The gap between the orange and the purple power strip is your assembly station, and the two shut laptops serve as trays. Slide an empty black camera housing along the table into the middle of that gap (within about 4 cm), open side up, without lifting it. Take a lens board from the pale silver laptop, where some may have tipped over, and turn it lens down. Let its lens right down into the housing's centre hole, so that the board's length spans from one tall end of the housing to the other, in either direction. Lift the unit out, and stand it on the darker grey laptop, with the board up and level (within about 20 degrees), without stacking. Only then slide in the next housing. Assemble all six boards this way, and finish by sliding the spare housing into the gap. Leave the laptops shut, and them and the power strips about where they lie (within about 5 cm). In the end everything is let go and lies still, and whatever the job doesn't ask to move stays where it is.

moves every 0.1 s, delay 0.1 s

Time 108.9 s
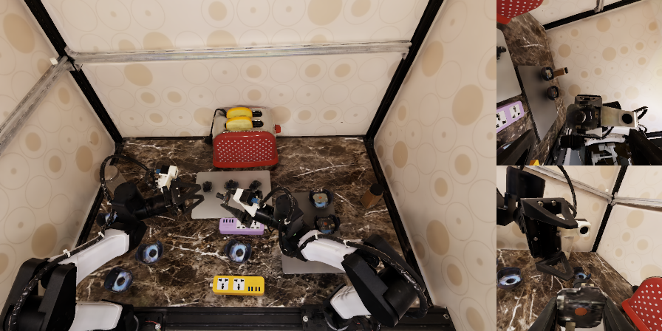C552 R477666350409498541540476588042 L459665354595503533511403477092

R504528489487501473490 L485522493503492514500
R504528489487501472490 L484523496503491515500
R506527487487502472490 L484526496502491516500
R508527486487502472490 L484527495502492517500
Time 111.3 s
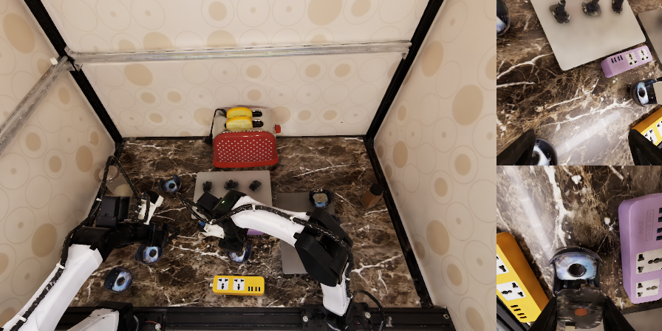C552 R483706330498600502529499596042 L429692339546578542586471459092

R506495494497500496490 L480516488493513522500
R505495495497500497490 L480515489493514521500
R505496495497500497490 L481514489492515521500
R504497496498500498490 L481514489491516520500
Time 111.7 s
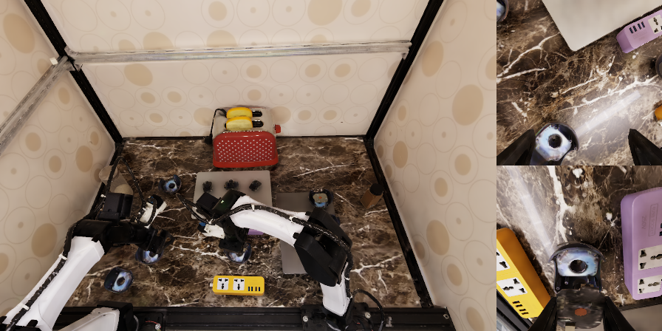C552 R484705330500600501529499596042 L424697337534588533585486449092

R503498496 L481514488490517520500
R502499497 L481514488489518519500
L481513487488519519500
L482512487488519518500
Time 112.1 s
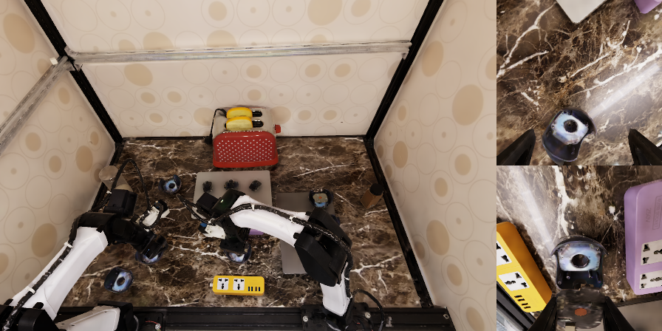C552 R485705329503600499529500596042 L419701334522595522578497437092

L484511487488518516500
L487509488489516513500
L489507490490514510500
L491505491491512509500
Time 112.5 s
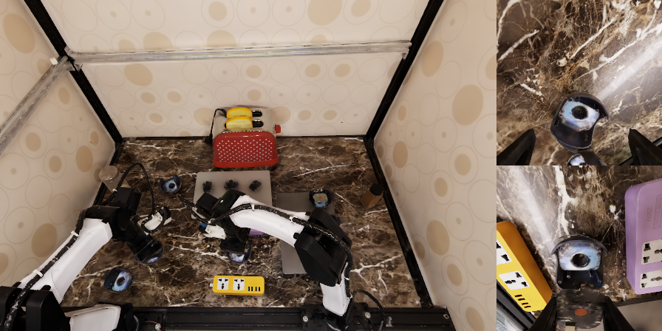C552 R485705328503600499529500596042 L414705332510599511567501426092

L492505492491511508500
L493504492491510507500
L494504492491509506500
L495504492491509506500
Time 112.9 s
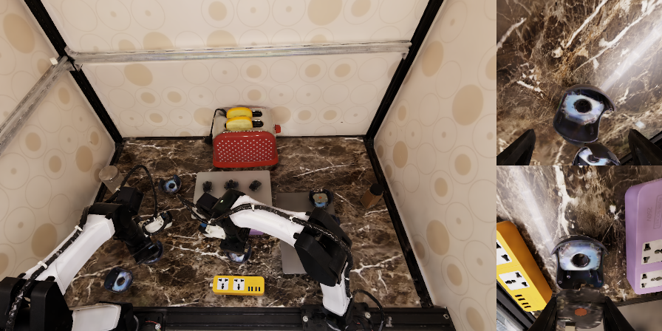C552 R485705328503600499529500596042 L411706331504600506559502420092

L497502493492506505500
L498501494494504503500
L500500494495503502500
L501499494495502501500
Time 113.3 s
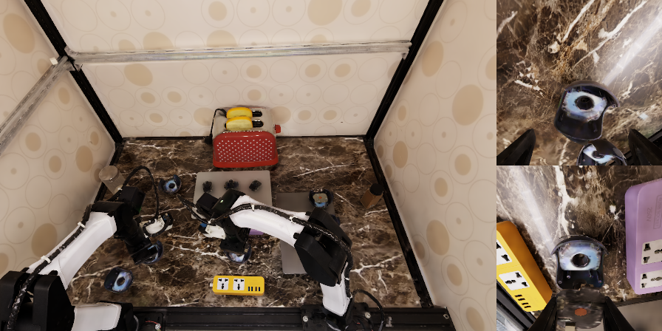C552 R485705328503600499529500596042 L410707330501600503555502417092

L501499494495502501500
L501499494495501501500
L501500496496501501500
L501501496497501501500
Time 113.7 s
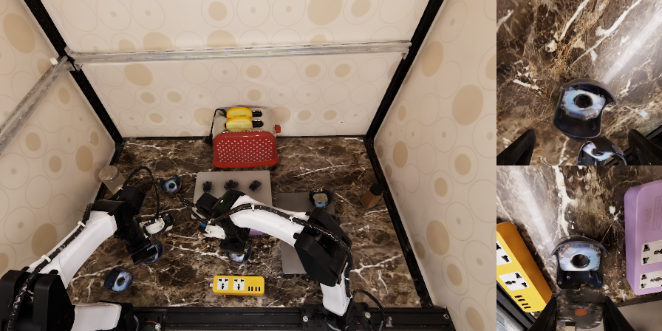C552 R485705329502600499529500596042 L410707330501600502554501416092

L500501498
hold
hold
hold
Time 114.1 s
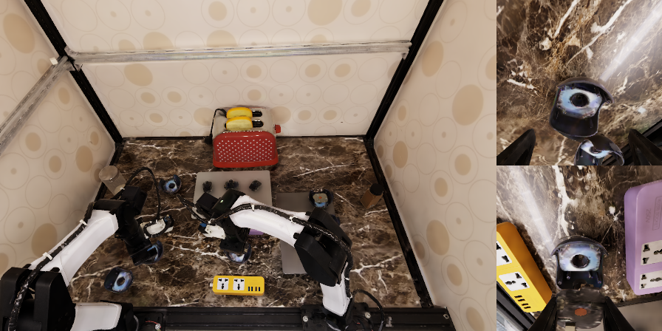C552 R485705329502600499529500596042 L410707329500600499554499416092

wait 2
R498506501500499501490
R495511501
R495515501499498502490
R496517499
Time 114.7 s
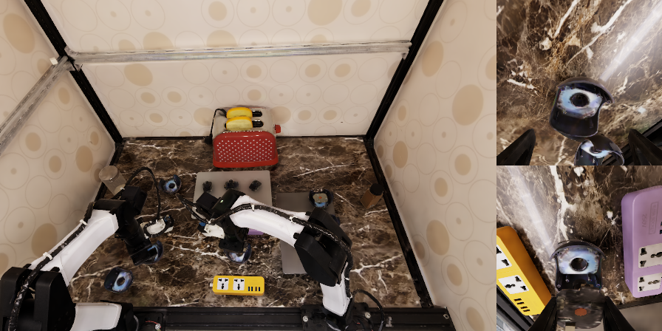C552 R484705329500600501529499596042 L410707329500600499554499416092

R499518497497498499490
R500519497497498499490
R502520496497498498490
R503521496497498498490
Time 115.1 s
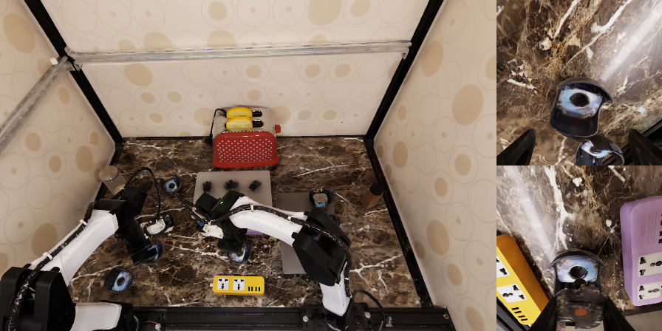C552 R482707330498600501529499596042 L410707329500600499554499416092

R503518496497498498490
R503517496497498498490
R503516496497498497490
R504515496497499497490
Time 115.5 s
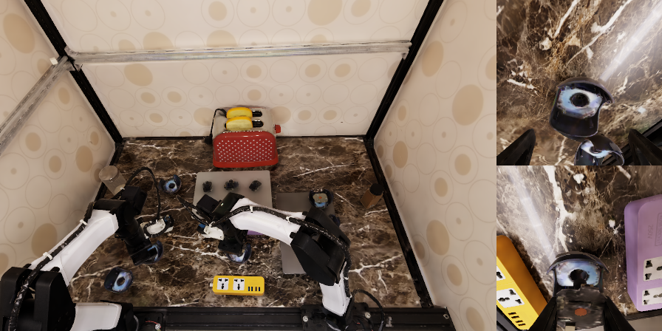C552 R482709330498600501529499596042 L410707329500600499554499416092

R505514496497499497490
R505512495497499497490
R505512495497498497490
R505511495497498497490
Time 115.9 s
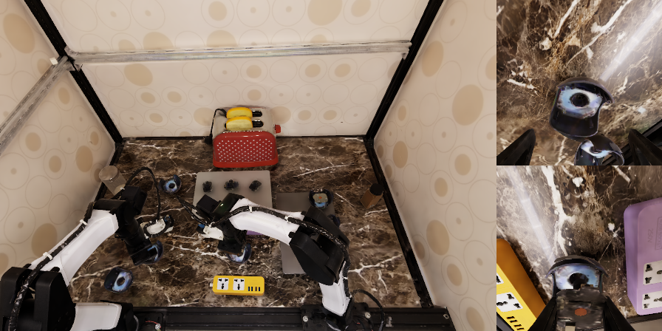C552 R482710330498600501529499596042 L410707329500600499554499416092

R504510496497499497490
R502506497
R501502499
hold
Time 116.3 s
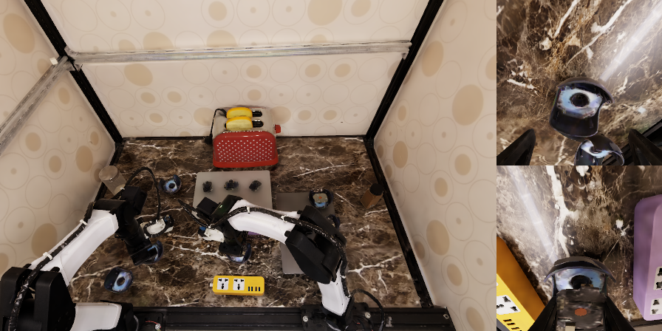C552 R483713329500600499528501596042 L410707329500600499554499416092

hold
hold
R502502499
R502504499
R502505499
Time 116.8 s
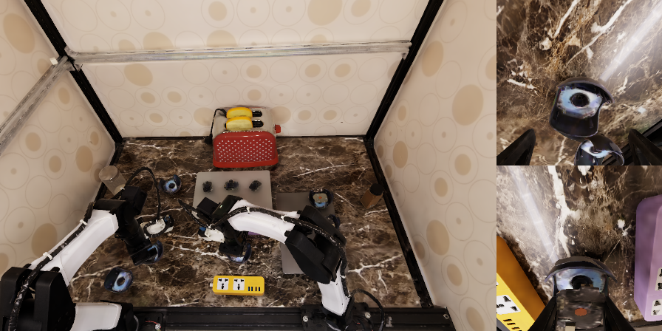C552 R483713329501600498528501596042 L410707329500600499554499416092

R500504501
R498505502
R498506502
R498508502
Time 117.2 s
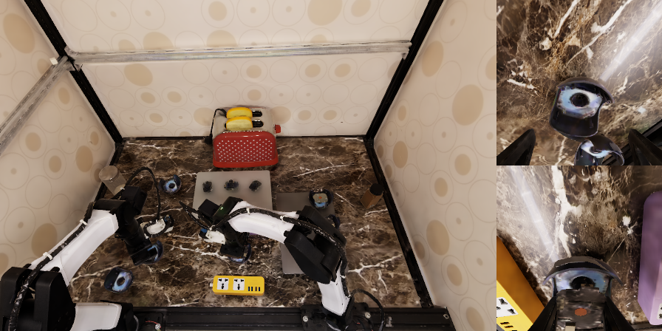C552 R484715328501600498528501596042 L410707329500600499554499416092

R498509502
R499508501
R499507501
R499504501
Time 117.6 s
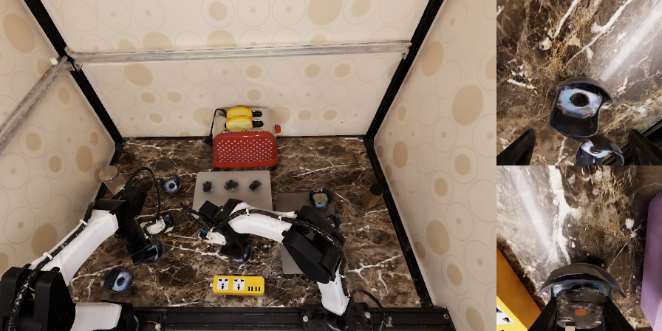C552 R484717328501600498528501596042 L410707329500600499554499416092

R498503502
R498502502
R499502502
R498502502
R499502502
R499502501
R499502501
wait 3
R500500501500500500540
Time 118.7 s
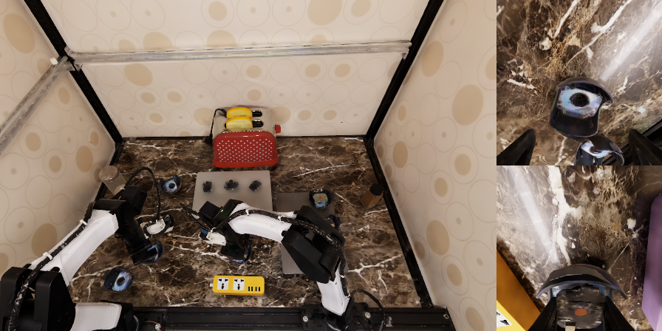C552 R484717328501600498528501596042 L410707329500600499554499416092

R500500500500500500540
R501498500500500500535
R501495500500500501510
R501494500500500501505
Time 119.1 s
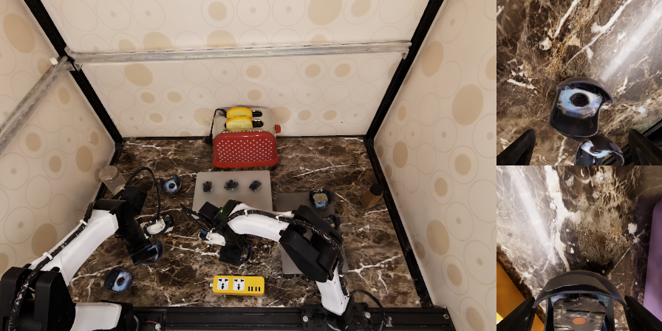C552 R483719329501600499528501596085 L410707329500600499554499416092

R501494500
R502497499501500501500
R503501499502501501500
R502500500
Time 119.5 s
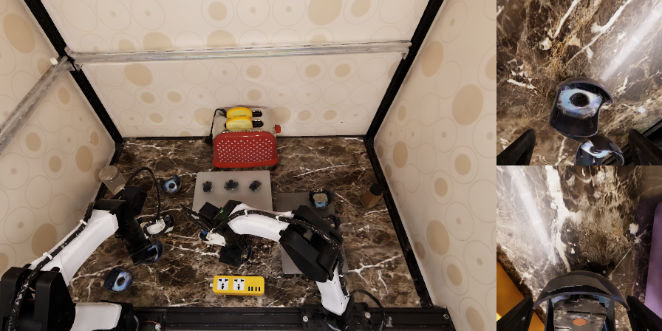C552 R484719328501600498527502596090 L410707329500600499554499416092

R500499502503501502500
R499498504503501503500
R500500504503501503500
R501501504503501502500
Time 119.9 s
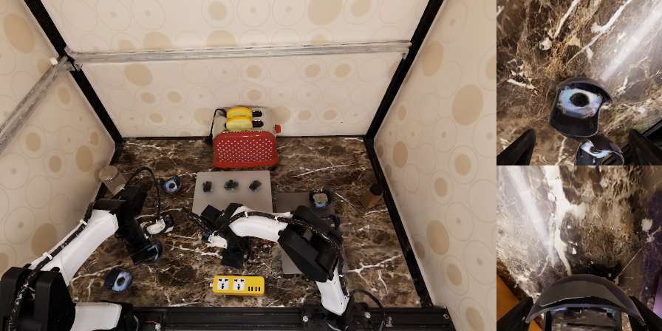C552 R485722328501600498527502596090 L410707329500600499554499416092

R499499504503501502500
R498496504503501502500
R498494504503501502500
R499494504
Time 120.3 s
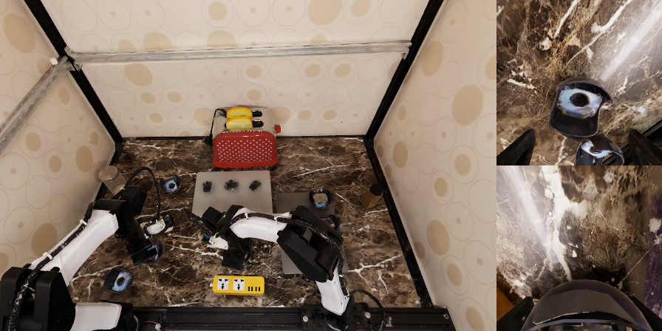C552 R485724327501600498527502596090 L410707329500600499554499416092

R500494503
R500494503
R500494503
R499493503
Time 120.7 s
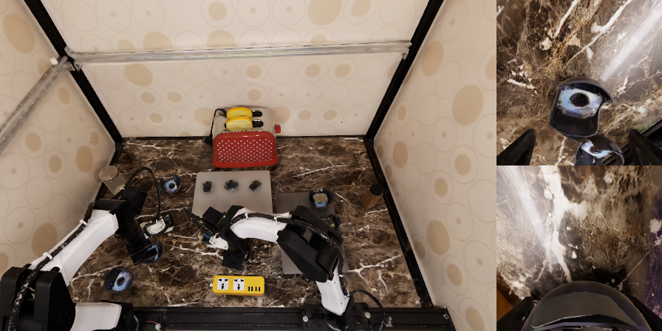C552 R485724327500600498527501596090 L410707329500600499554499416092

R499494503
R499496502
hold
hold
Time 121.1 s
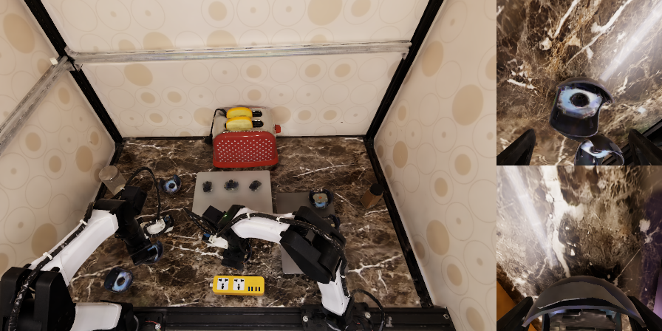C552 R485722328499600500528500596090 L410707329500600499554499416092

hold
R500500500500500500491 L500500500500502500494
R500500500499500500491 L500500500500504500494
R500500500499500500482 L500502500500510500500
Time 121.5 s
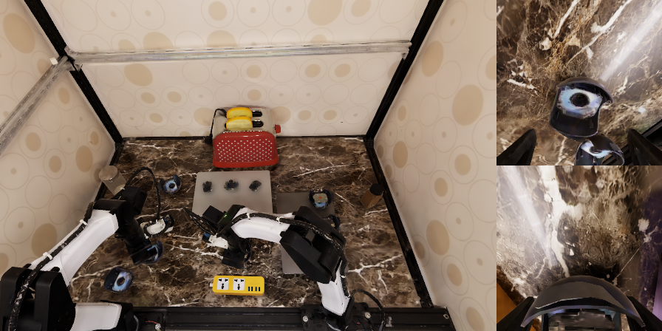C552 R485722328499600500528500596084 L410707329500600499553499415089

R500500500499500500482 L501503501500515500500
R500501500500500500482 L501505501500519500500
R500501500500500500482 L501507500499522500500
R500495500500500500491 L501513500499520500500
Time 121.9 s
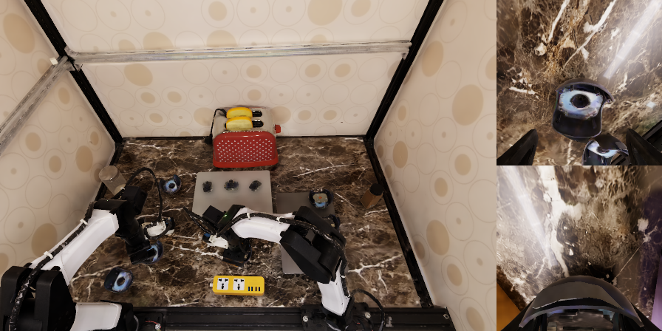C552 R485722328499600500528500596072 L410708329500600499542499409087

R500490500500499500491 L501519498499518500500
R503478500500498500491 L500527497499513500500
R505466500 L500532496499509500500
R519464500500495501490 L500531498500506500500
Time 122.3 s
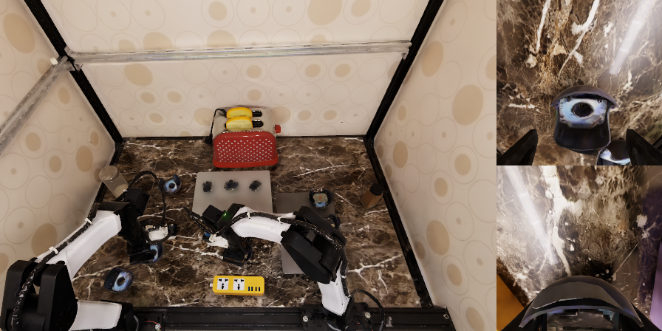C552 R485720328500600500528500596072 L410713330500600498527498404087

R531468498500493500490 L500528499500503500500
R531481497499494499490 L501519501
R538495493498493497490 L501513501
R542504492498492496490 L500510499
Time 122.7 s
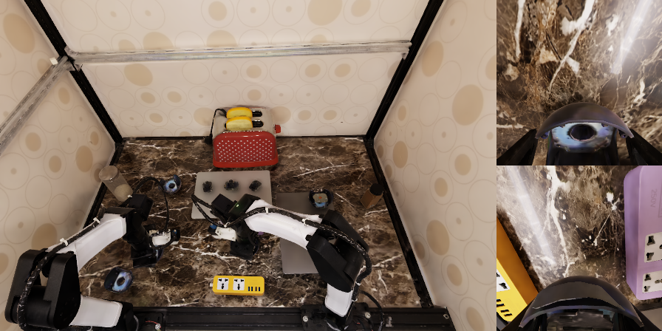C552 R492709329496600502526499597072 L411720330500600498524498403087

R548506492498492497490 L500510496
R532502496499493499490 L500509494
R530501497500492500490 L499507493
R532503497500491500490 L499506493
